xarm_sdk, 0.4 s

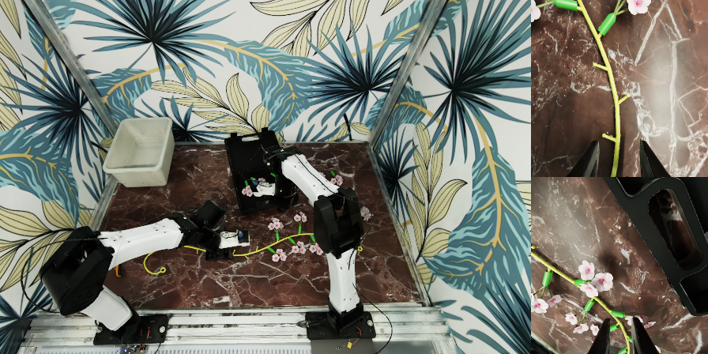R 348 -149 95, -10 -1 -99, 91 -39 -9, 20. L 216 25 45, 0 -50 -87, -100 -2 1, 37. Camera -99 -74 880, 60 -2 -80, -2 -100 1
right.set_servo_cartesian([348.5, -148.9, 94.7, -174.6, 2.6, 67.0])
right.set_gripper_position(183)
left.set_servo_cartesian([215.5, 25.3, 45.4, 179.2, -29.8, -88.5])
left.set_gripper_position(335)

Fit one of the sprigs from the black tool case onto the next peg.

right.set_servo_cartesian([412.5, -166.7, 94.7, -183.9, 0.0, 80.6])
left.set_servo_cartesian([219.2, 62.3, 41.2, 179.3, -33.2, -96.2])
left.set_gripper_position(505)
